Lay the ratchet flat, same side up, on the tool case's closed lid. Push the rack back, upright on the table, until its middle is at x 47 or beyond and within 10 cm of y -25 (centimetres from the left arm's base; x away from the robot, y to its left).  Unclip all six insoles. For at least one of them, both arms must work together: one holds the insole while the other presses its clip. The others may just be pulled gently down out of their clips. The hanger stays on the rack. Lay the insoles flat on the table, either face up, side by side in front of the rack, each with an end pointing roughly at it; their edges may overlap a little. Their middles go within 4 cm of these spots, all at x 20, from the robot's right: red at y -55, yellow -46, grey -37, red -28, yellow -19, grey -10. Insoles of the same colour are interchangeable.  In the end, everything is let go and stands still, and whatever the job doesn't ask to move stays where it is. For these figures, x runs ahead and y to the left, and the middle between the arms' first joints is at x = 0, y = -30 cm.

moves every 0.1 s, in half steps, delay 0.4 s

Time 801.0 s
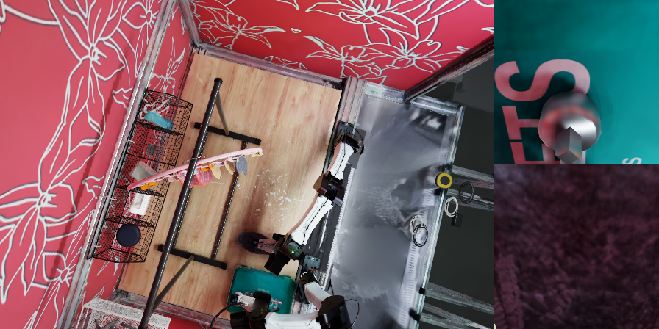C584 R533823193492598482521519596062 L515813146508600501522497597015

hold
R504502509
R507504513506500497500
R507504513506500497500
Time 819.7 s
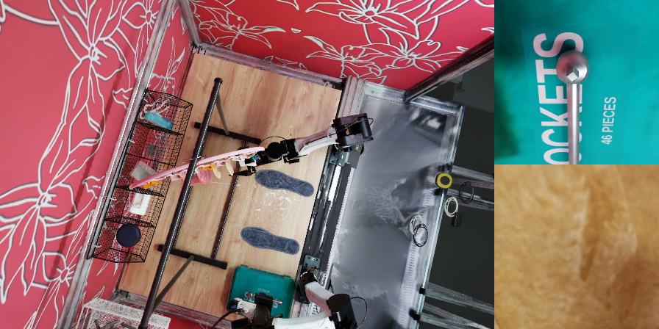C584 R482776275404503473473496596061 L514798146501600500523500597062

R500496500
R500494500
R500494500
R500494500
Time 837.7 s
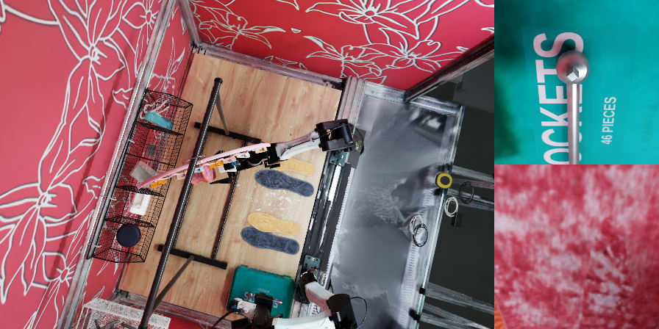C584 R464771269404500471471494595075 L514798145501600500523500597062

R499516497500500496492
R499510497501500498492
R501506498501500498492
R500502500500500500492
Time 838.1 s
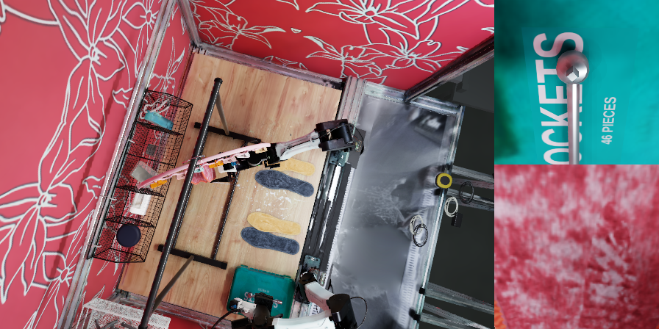C584 R464773269404502471470494595063 L514798145501600500523500597062

R500500500500500500495
R500498500500500500495
R501498498500500500506
hold
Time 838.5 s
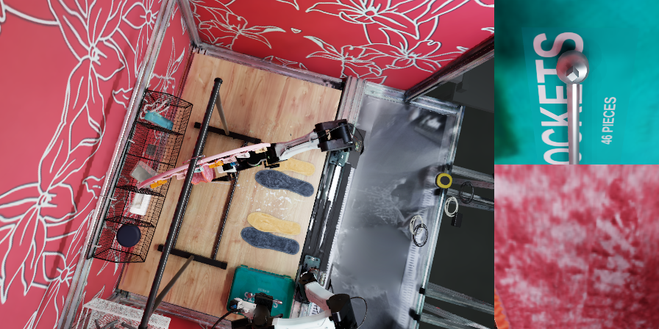C584 R464774269404504471470494595058 L514798145501600500523500597062

hold
R500496500
R500496500
R500496500
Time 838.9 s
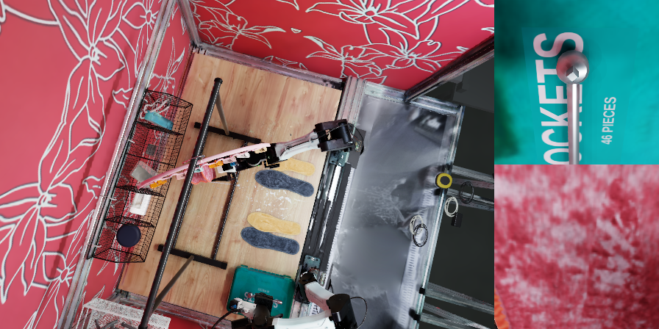C584 R464775269405504471470494595057 L514798145501600500523500597062

hold
hold
R500496500
hold
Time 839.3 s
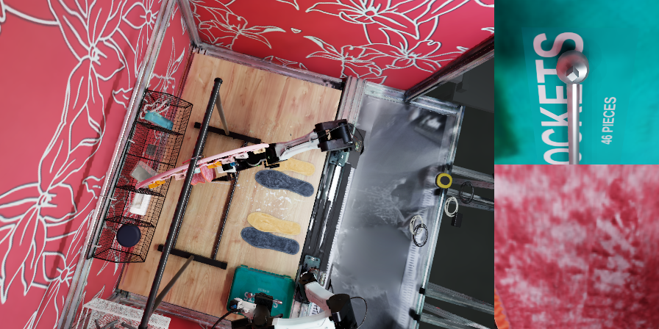C584 R464775269405504471470494595057 L514798145501600500523500597062

hold
hold
hold
R501510503
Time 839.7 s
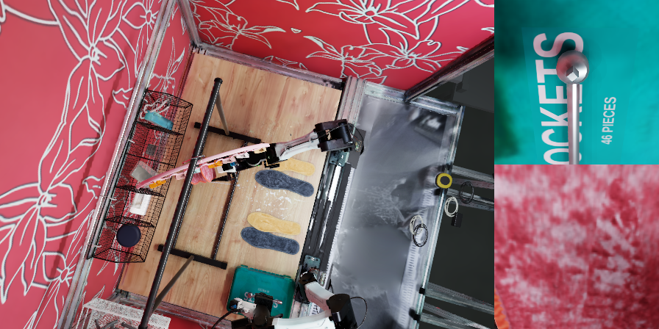C584 R464775269405504471470494595057 L514798145501600500523500597062

R502524501
R517538507498500495500
R533556510497500489500
R563564513498502474500
R586552513497506467500
R620532513500516453500
R642524509504524441500
R658546495507528427500
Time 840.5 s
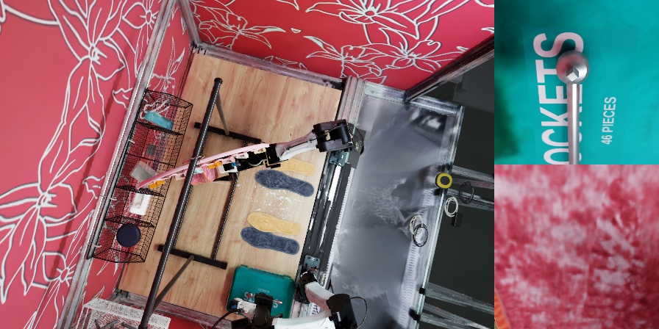C584 R468784270405510471470495595057 L514798145501600500523500597062

R664582493511532413500
R665622487513536401500
R668638482515538393500
R663622468512540396500
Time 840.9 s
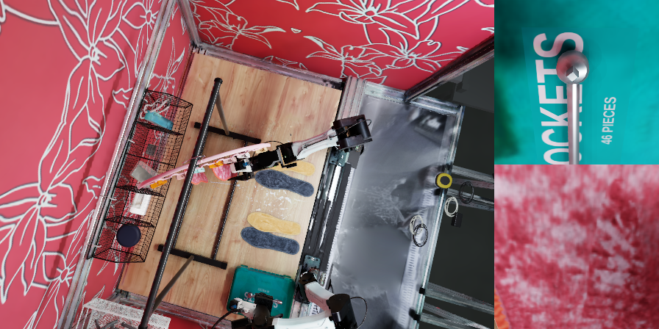C584 R486783269407530477476500597057 L514798145501600500523500597062

R660606462510540399500
R660612457510542399500
R666618458511542397500
R670610456510540399500
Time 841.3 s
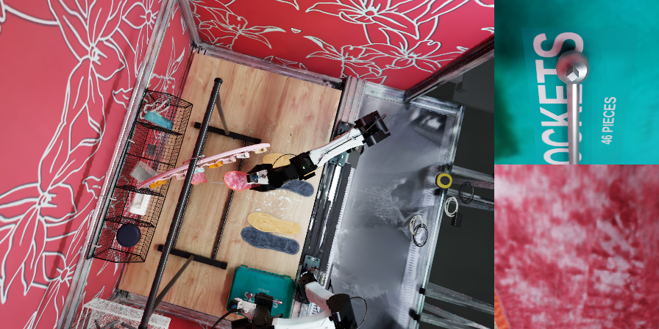C584 R508795259428568487487505599057 L514798145501600500523500597062

R668598450508538403500
R643584464507534418500
R620576477506528433500
R583564501508522455500
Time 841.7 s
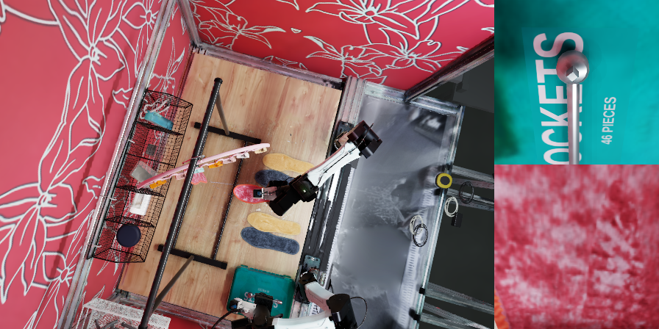C584 R528810246464593496503506600057 L514798145501600500523500597062

R555552511508514472500
R537536515507510481500 L490488519505504507500
R531528518507506486500 L477474540513510514500
R530526520509504487500 L456448576525516526500
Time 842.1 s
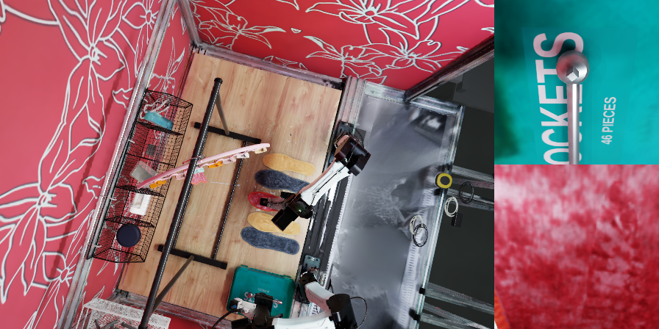C584 R543822238495600498516503599057 L514798145501600500523500597062

R529524522510502489500 L435422606534522538500
R530522525513502489514 L426406628541526546500
R529520526513502489513 L424400636547526549500
R526490527512502490508 L422400640550526551496
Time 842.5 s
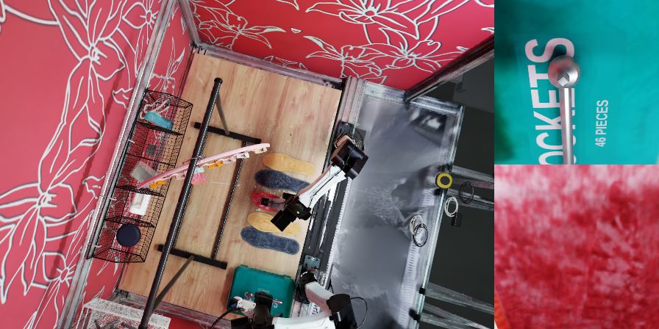C584 R544824237498600496520504598057 L512796149498600504527497596062

R521460529513500493500 L417396642552526552500
R476430546509494521500 L412392643554526553500
R428400560505488550500 L408386646554526556500
R388388577502484578508 L403384646554528556500
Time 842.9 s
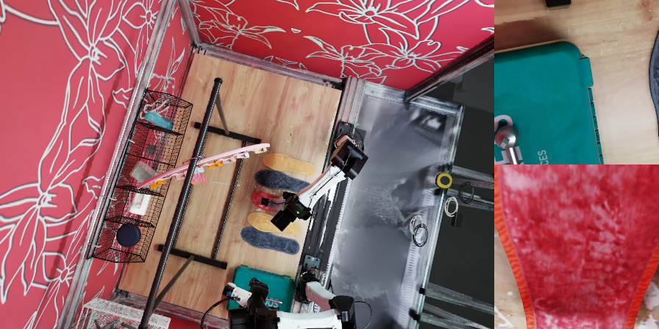C584 R544825237498600496520504598069 L501783169480595524544487589061

R363392589504482592508 L402386645554528556500
R349404590507480599509 L401380647554530556500
R343410580508478601505 L402374645555530558500
R338402573506476605506 L402364648556532561495
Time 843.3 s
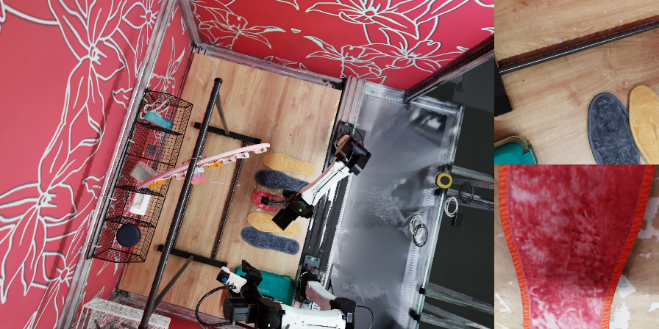C584 R538814241483598496515507599073 L491770190465580548560480577059

R334388567503476610500 L404360644555532563495
R332372561502474614506 L408354646557532564495
R333360557500474617505 L412350643556532565500
R342352548498472616507 L420352636557532564500
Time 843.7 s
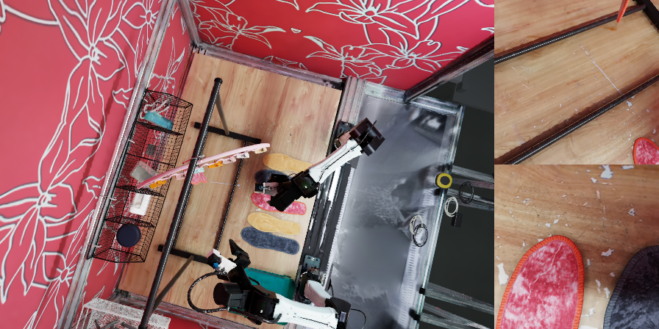C584 R518806256443582493502510599083 L478759211459559570575478563057

R352356542499470614500 L429352628555532563500
R388382525500472595500 L448370599546526554500
R422396516501476580500 L466386575539522547500
R461406497500480556500 L489410539527514534500
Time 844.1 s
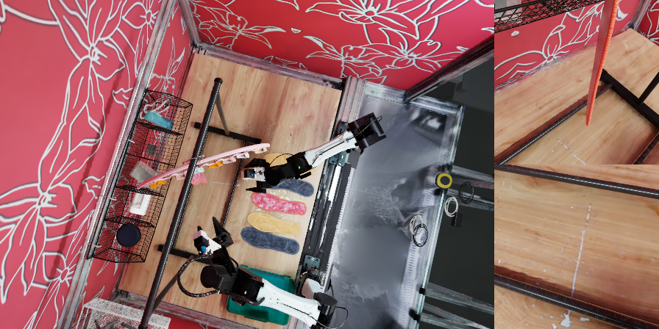C584 R493794269412547487489508599091 L464746233460532586587484546053

R482414491498486542500 L499430520520508526500
R495430488499490529500 L505448507513506518500
R497450496499496520500 L503458506510504516500
R497464501500498513500 L503464506509504514500
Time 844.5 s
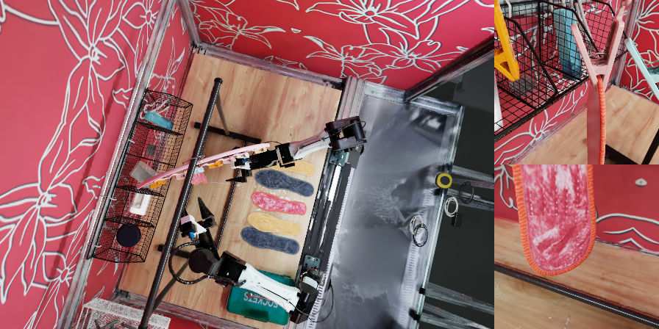C584 R477787274404516479479502598093 L455736246466510593593493535053

R497470501499498511500 L503466506509504514500
R497474501500500509500 L502472505506504510500
R498482504499500506500 L501482503503502506500
R500490504 L499494502
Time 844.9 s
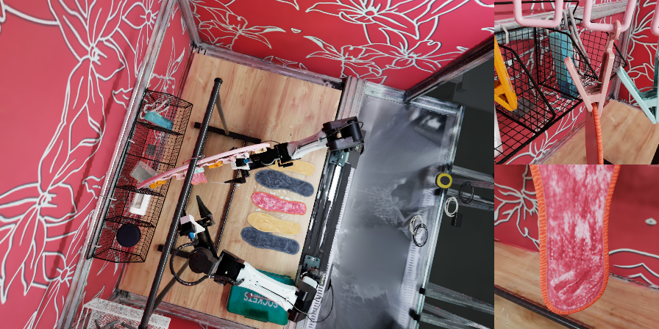C584 R477782273403508475475501597093 L455733247466506594594495534053

R500496504
L499506502
L497508501
L497508501
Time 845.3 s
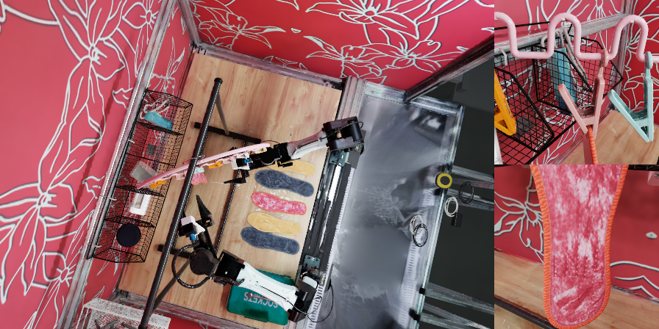C584 R476779273403504474474500597093 L456728247467501595595499533053

L498506499
L498504499
hold
L498504499
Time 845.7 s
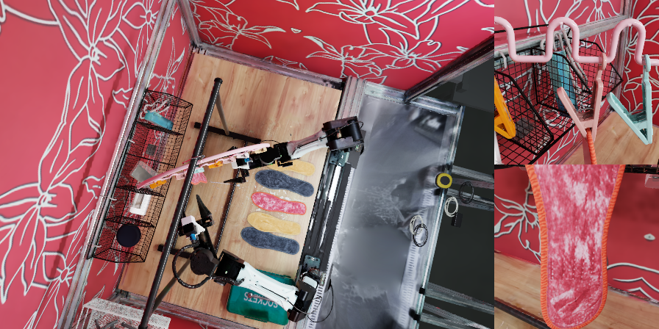C584 R476779273403504474474500597093 L456729248468501595595499532053

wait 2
R482492495498494499500 L490510524500500500495
R462486491498488499500 L480514551500502500495
R430478484496478498500 L475516570500502500492
R407494476495472493500 L472514576500500500493
R407526467497474485495 L475506561500498500495
R418546459499478481495 L476496551
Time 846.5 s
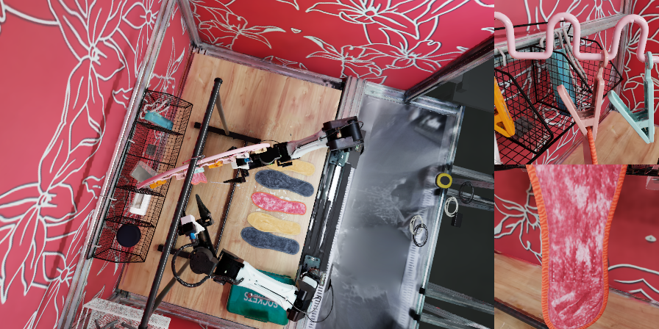C584 R474775273404501473473500596093 L455730250469502595595499531048

R438556459499484479492 L479486541
R449554464500490482492 L481484537
R470552475499494484495 L485482528
R483548484501496485500 L489484521
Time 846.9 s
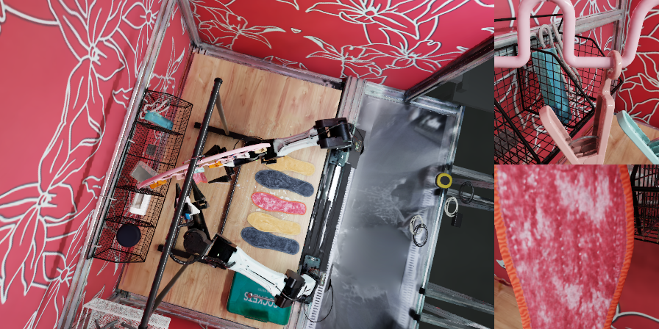C584 R459767270407496463463501593089 L451733263471502596596499529041

R492548489500498487500 L491492509
R492544489499498488500 L493498501
R494540490499498488500 L494506499
R494540490499498488500 L496506500
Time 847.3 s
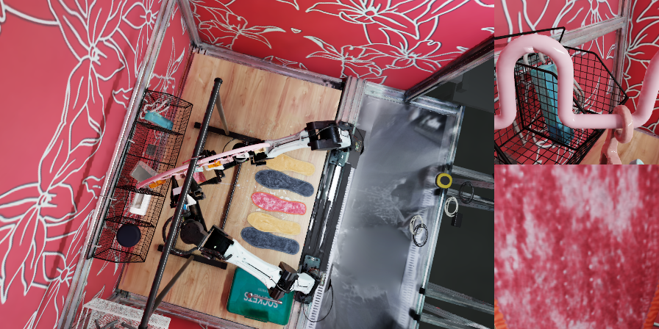C584 R453769268408499460460501592082 L449729269471501596596500529041

R496536491500500491500 L496504500
R497524492499500493500 L496502500
R499510493 L496502500
R501500494
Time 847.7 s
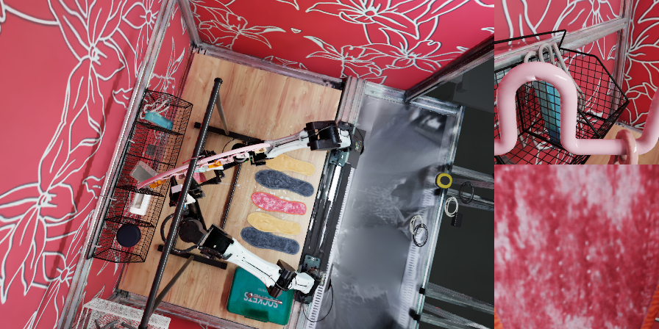C584 R453771267408501460460503592082 L449729269470502595595499530041

R499496497
R500496500
R500494500 L500496500
L500496500
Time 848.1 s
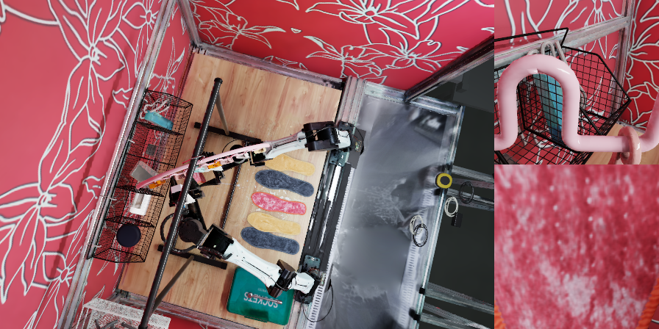C584 R453775266409504459460504591082 L448729269469502595595499531041

hold
hold
hold
hold
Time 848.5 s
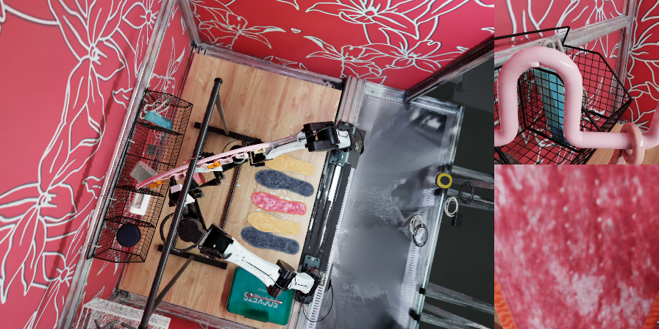C584 R453774266409504459460504591082 L448729269469502595595499531041

R500498500501500503495
R500498500501500503495
R500498500501500503492
R500498500501500503492
R499498502501500503492
R499498502500500500492
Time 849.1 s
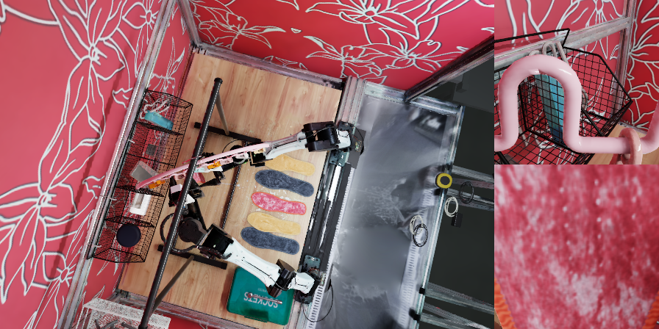C584 R453774266409504459459504591077 L448729269469502595595499531041

R500500500500500500492
R500500500500500500492
R499500502500500500492
R500500500500500500492
